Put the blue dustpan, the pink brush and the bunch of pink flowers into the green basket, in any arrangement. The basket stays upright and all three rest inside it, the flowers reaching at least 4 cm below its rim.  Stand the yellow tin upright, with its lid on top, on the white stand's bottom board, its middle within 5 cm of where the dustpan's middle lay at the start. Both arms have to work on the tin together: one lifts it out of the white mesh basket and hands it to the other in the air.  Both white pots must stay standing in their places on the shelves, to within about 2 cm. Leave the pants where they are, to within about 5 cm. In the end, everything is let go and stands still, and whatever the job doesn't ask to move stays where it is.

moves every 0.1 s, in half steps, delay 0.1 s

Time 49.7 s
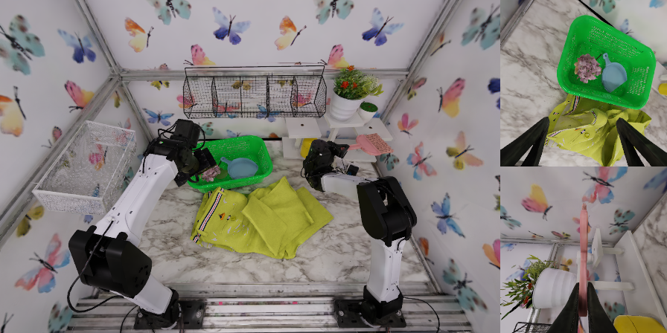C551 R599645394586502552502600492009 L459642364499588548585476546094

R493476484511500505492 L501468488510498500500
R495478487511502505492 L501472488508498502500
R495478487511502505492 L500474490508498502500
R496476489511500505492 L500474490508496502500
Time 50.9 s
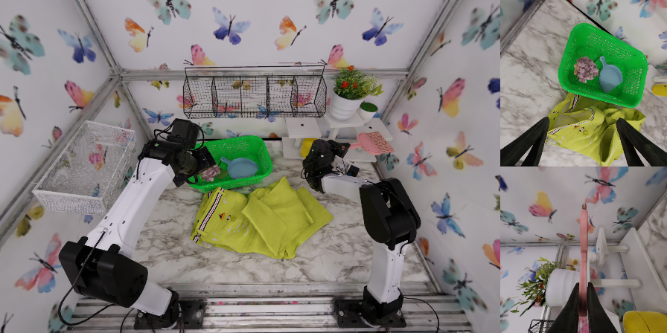C551 R598641392586500552500600499009 L459638362498586552585474546094

R502506502
R500506502
R500506502
R500506502
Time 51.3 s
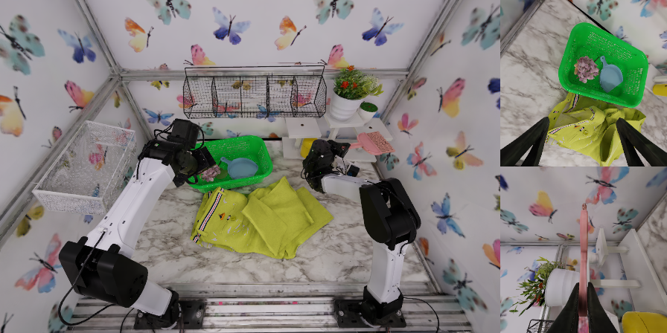C551 R598641392586500552501600498009 L459638362498586551585474546094

R500506502
R477504493493488503492
R454502486490478506492
R430496474486468509492
R414482473489460514492
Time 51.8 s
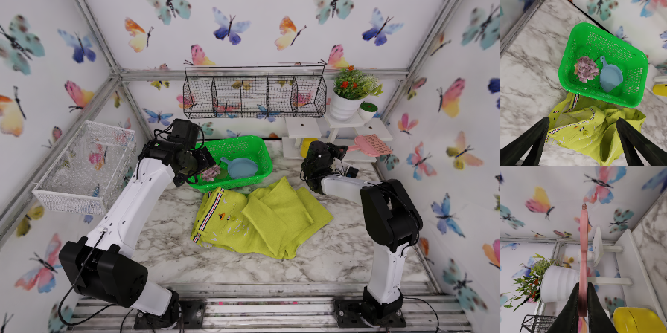C551 R593642390582504557501600492009 L459638362498586551585474546094

R433484479491466512492
R435496478489466512492
R430506474483464511492
R441508479486470509492
